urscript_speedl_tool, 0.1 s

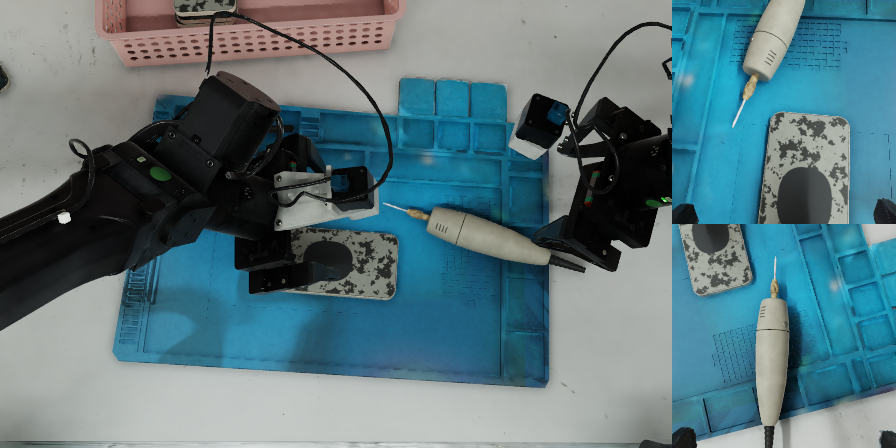R 206 716 273, -49 86 16, 35 2 94, 86. L -9 771 259, 65 76 6, 3 6 -100, 86. Camera 859, 0 95 32, 100 0 0

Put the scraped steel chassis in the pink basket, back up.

speedl(in_tool([0.000, 0.000, 0.000, 0.00, 0.00, 0.00]), a=5) # right
rq_move(1) # right
speedl(in_tool([-0.001, 0.001, 0.030, 0.04, 0.02, 0.29]), a=5) # left
rq_move(0) # left
